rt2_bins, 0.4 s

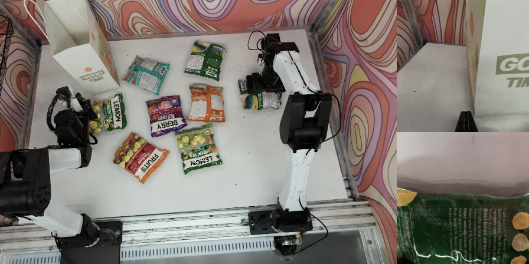R 458 -309 21, -1 0 -100, -2 -100 0, 84. L 448 342 95, 94 20 -26, 21 -98 -1, 0. Camera 31 -43 890, 31 -2 -95, -7 -100 0

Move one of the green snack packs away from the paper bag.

0 128 128 129 130 128 127 33 128 128 128 128 128 128 255
